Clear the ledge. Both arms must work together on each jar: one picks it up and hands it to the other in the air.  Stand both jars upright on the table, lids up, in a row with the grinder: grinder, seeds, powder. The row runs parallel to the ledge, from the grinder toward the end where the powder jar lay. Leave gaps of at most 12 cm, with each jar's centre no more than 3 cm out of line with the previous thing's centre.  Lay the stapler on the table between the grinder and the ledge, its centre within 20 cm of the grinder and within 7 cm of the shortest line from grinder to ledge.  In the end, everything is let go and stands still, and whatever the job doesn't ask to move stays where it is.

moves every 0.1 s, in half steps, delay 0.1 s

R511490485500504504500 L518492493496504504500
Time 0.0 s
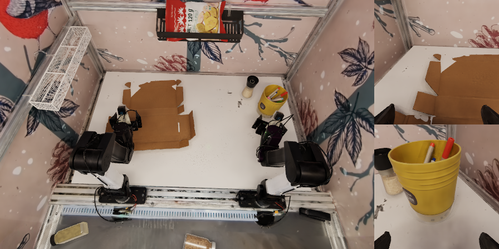C560 R607710374538526589591505460091 L431707384483517597599507516091

R520482469498510508500 L533484484494510506500
R533472448499516514500 L555474473491516511500
R540474434497520518500 L564472462489520515500
R544494423491522523500 L569490454481522517500
R541514420486522527500 L567508448475524519500
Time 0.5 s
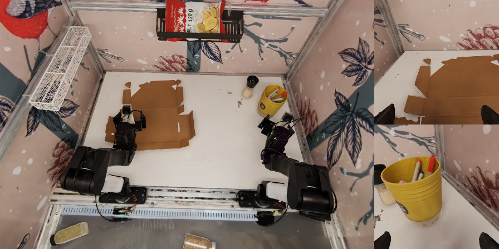C560 R614700366546523586586512451091 L442698379493517598599511505091

R537528416480522529500 L563522444471524522500
R533534414478520531500 L561524442471524522500
R529534412478520531500 L559524441473526522500
R527528414480522531500 L559520439475526521500
R523522417480522531500 L555514439477528521500
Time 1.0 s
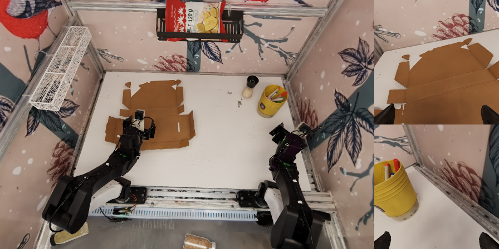C560 R623699349555534576575520437091 L456700368510529595597520484091

R523512419482522529500 L555508439479528519500
R519510417482524529500 L553502439481530519500
R515514413482524529500 L552500435481530519500
R509514413482524531500 L548500431481532519500
R507512411484526529500 L544498429481532517500
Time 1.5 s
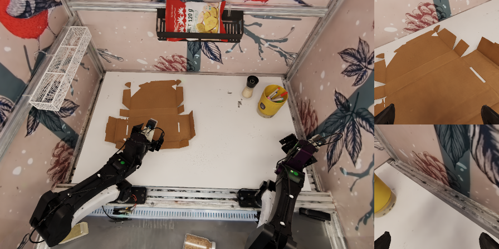C560 R629699334562547563560524424091 L467701356526540588589526462091

R503512412484528529500 L538498428483532517500
R499512412484528529500 L536498426483532517500
R497512412484530529500 L534498422483534517500
R497512412484530529500 L532494422483532517500
R495514414484530527500 L528492420483532515500
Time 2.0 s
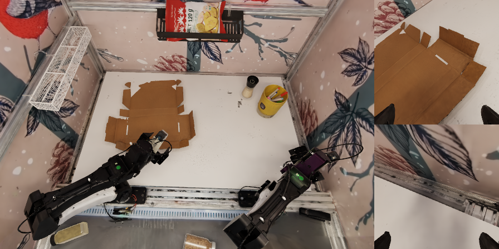C560 R633700315566562542536523410091 L477701341543551574573529438091

R493518414482530527500 L526492420483532515500
R491522418482530529500 L520492421483532515500
R489524418480530529500 L519488419483534513500
R489526420482530529500 L519486419483534513500
R487526421482528529500 L519488415483534513500
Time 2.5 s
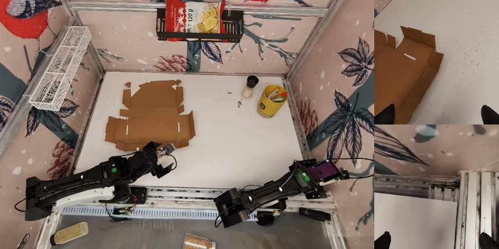C560 R634704297563576517506517402091 L484700324555562556552528419091

R486526423484526529500 L519490415481534515500
R484524427484524527500 L517490413481534515500
R480522439487520525500 L515486415481532515500
R481522445487518523500 L515486413481534515500
R481518453489514521500 L513486413483532515500
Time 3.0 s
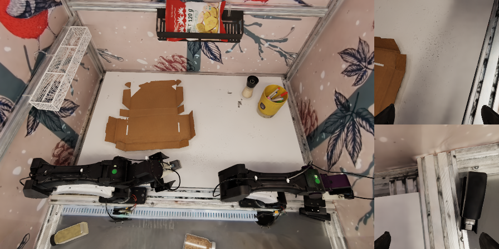C560 R631710281549587496480506402091 L489699305560573532523523405091

R482514459491512519500 L511486413483530515500
R484512467491510515500 L511486413483530515500
R484508473493508512500 L511486413483528515500
R487504483495504510500 L509486413483528513500
R489502489496502508500 L507488411485526513500
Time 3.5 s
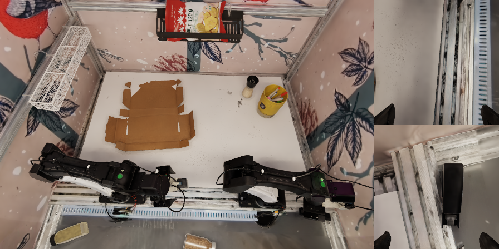C560 R630713275542590489473502404091 L493698290557581514501517401091

R490502495496498506500 L505488412485526513500
R492500494498498506500 L505488412485524513500
R492500494 L503488416485522513500
R492500496 L502490422487520513500
R492500500 L499492444490514509500
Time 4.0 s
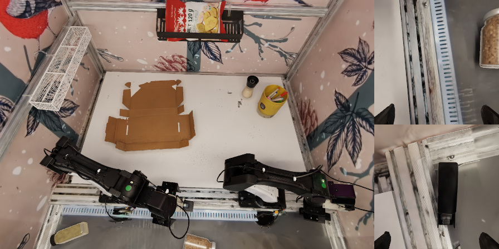C560 R630713274541590488472500404091 L495698272550586498481509402091

R492500500 L497492452490510509500
R492500500 L496490458492508506500
R492500500 L499488456492508506500
R492500500 L498490462492508504500
R492500500 L498490468494506504500
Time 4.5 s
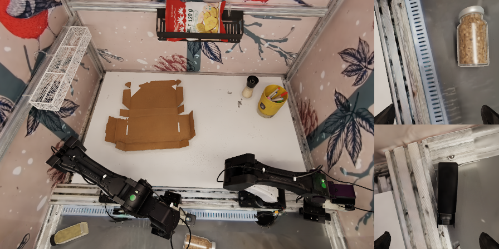C560 R629713274541590488472500404091 L495699263545589492473505404091

R494498500 L496490472494506502500
R498498500 L500488472494506502500
L501488474494504502500
L503486474494504502500
L501486476494504502500
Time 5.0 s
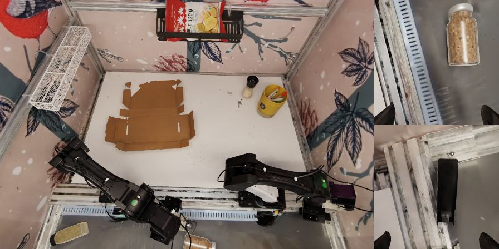C560 R629713274539591489473500404091 L495700260543590489469503405091

L501486482494502500500
L499486488
L499486490
L501486490
L501486490
L501486490
L501486490
L502486492
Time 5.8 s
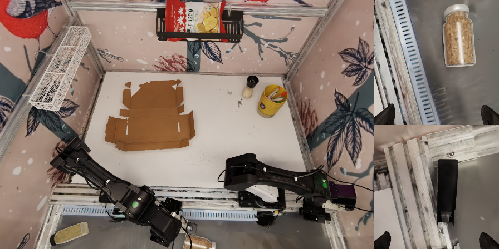C560 R629713274539591489473500404091 L495700258542590488468502405091

L502488494
L500494496
L498496498
L498496498
hold
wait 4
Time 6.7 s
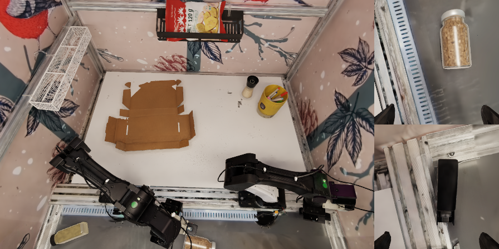C560 R629713274539591489473500404091 L495698257543589487468501405091

hold
L496502502
L496502502
hold
hold
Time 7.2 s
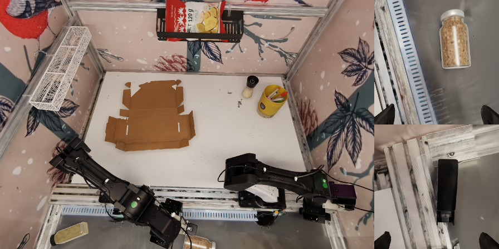C560 R629713274539591489473500404091 L495698257542590487468501405091

hold
hold
R507508484500502500479
R516516467500502500479
R528536464498500498489
R537550476500494496500
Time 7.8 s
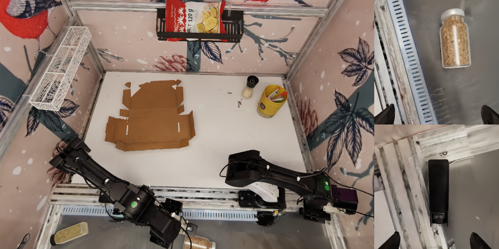C560 R629714270537592487469499405071 L495698257542590487468501405091

R531546490500492494500
R530544494500494494500
R530536494499496490500
R526540495500498492500
R520538497
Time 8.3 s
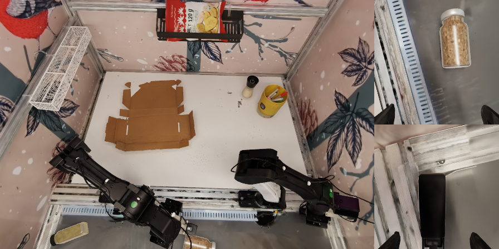C560 R634723268537592487472498404071 L495698257542590487468501405091

R518530497
R514526499
R512526499
R506522502
R504522502
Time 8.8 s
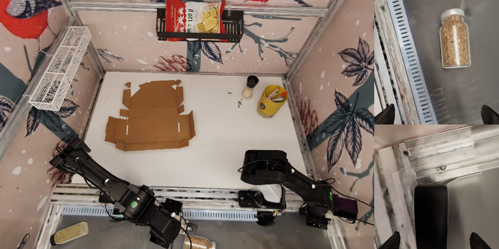C560 R637726267538591487472498404071 L495698257542590487468501405091

R504524504
R502524504
R500520504
R498514504
R498512504
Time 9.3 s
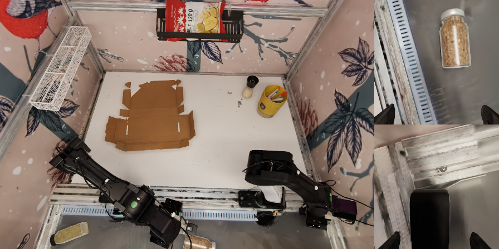C560 R638729266538591487472498404071 L495698257542590487468501405091

R496512504
R496512504
R494514506
R494514506
R494514506
R494514506
R494514506
R494510504
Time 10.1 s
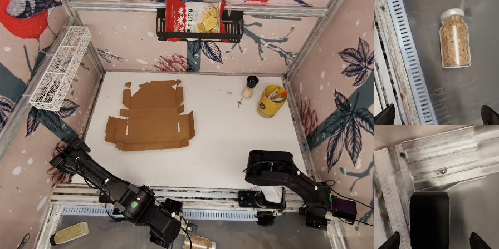C560 R638729266539591487472498404071 L495698257542590487468501405091

R496508504
R496508504
R496508504
R496508504
R496508506
R496508506
R496508504
R496508504
R496508504
R496508504
R496508504
R496508504
R496508506
R496508506
R496508506502500500460
R496508504502500500460
R496508504502500500460
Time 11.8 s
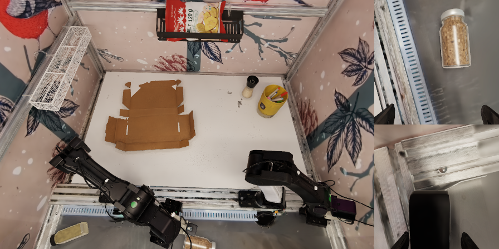C560 R638729266539591487472498404042 L495698257542590487468501405091

R496508504502500500469
R496508504502500500474
R496508504502500500474
R496508504502500500474
R496508504
R496508504
R496508504
R496508504
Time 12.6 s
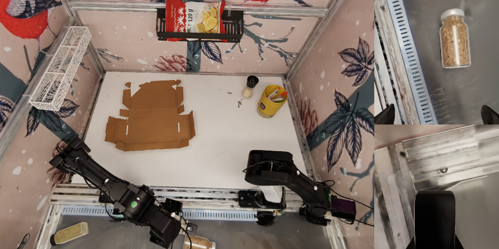C560 R638729266539591487472498404028 L495698257542590487468501405091

R496508504
R496508504
R496508504
R496508504
R488488505 L509512487500498502500
R482470505 L519522475500496502500
R473446510502496502490 L526536460500494504500
R473424512 L533542450500490504500
R480418533502482500490 L535538452500488500500
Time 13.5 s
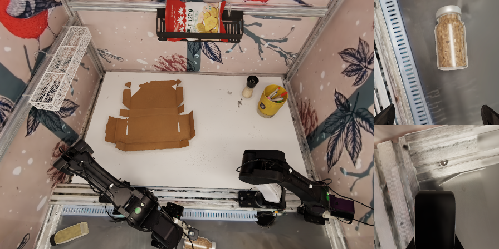C560 R635726267539591488472499404028 L496702253539591487468500405091

R483428555502472502490 L538532456500486496500
R476446575504460506490 L536520464498486494500
R473452582506456508490 L534516468498488492500
R470452578506458506490 L530510472498490492500
R468452578506456504490 L529508476498492492500
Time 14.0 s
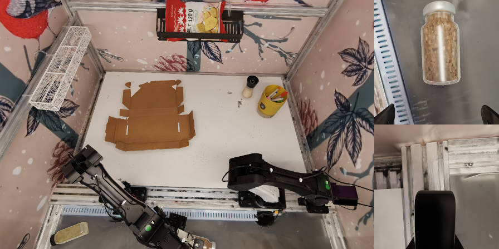C560 R632714280541591499495501400028 L499710246537592490472500404091

R464454578506454502490 L523502485500492494500
R462454576506454502490 L521498489500494494500
R460456572506454502490 L518496493500494496500
R460458570506456502490 L518494493500496494500
R458460567508456502490 L518494495500496496500
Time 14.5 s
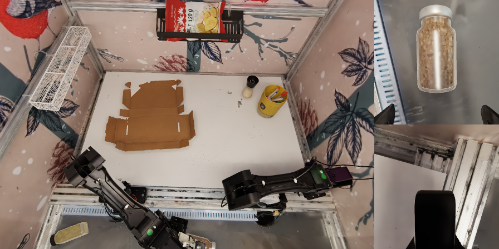C560 R625708296537592516529504405028 L500711244538592490474500403091

R460462566508456502490 L516494495
R462466566508458502490 L516494495
R464468568508458502490 L516494495
R464472572508458502490 L516494495
R466472572508460502490 L516494495
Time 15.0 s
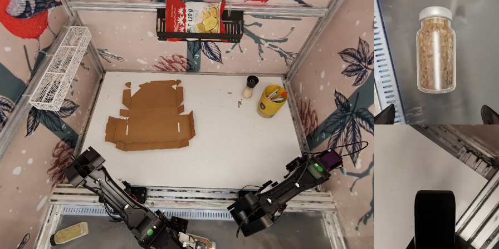C560 R618705308528592528557507418028 L500711244538592490474500403091

R468474578508460502490 L514496495
R473474582510462499490 L512496497
R475472588512464497490 L510498499
R475472590514464497490 L510498499
R473470592514466497490 L510498499
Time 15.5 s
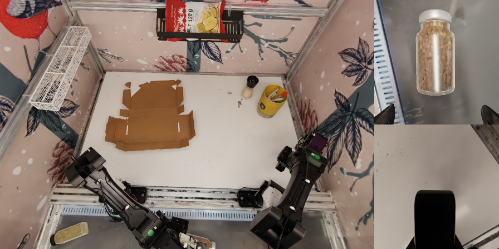C560 R609706321513593535580511441028 L500711244539592489475500403091

R473470594514466497490 L510498499
R469472596514468495490 L510498499
R469472596516468495490 L508498500
R469472596516470495490 L506496500
R472470598516472495490 L504498500
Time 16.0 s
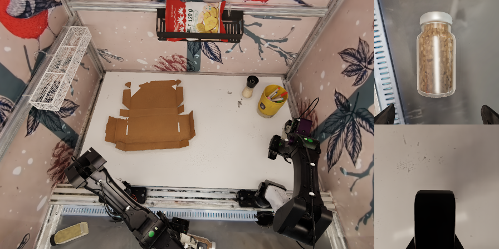C560 R601707336502593536593512464028 L501711244539592490475500403091

R470470602516470493490
R468472602516470493490
R470476602514470493490
R472478602514470491490
R472480604514470491490
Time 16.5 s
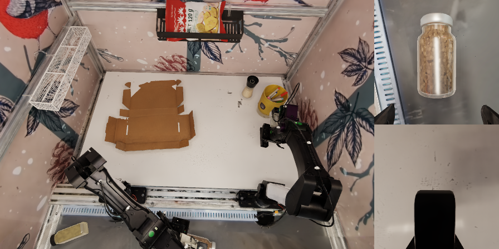C560 R594708352495593536598511483028 L501711244540591490476500403091

R470484602516470491490
R472490602516470491490
R474494600514470491490
R474498602514472491490
R474500602514472491490
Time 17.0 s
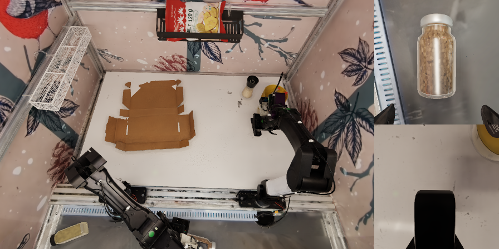C560 R587712369491593535600508503028 L502711244540591490476500403091

R474504600514472491490
R474508598514472491490
R475514594514472491490
R475520592514472491490
R475522584514474491490
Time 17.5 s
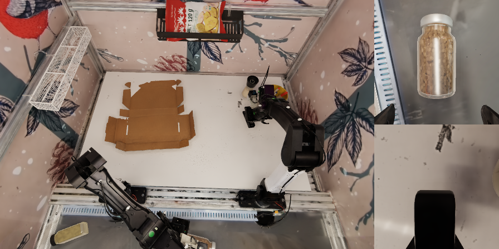C560 R583719383490593535598505517028 L502711244540591490476500403091

R476522577514478493490
R481506559512484495490
R487506549512488495490
R488506543512490497490
R490504537512492497490
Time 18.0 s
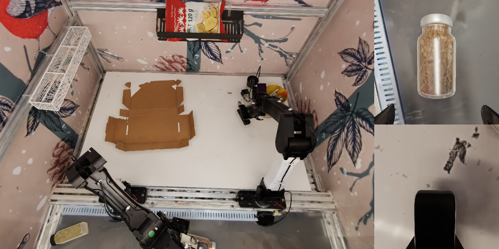C560 R581727391489593535596502527028 L502711244540591490476500403091

R492508531510494497490
R491506525510496497490
R493506520508496500490
R493512514506496498490
R494516508
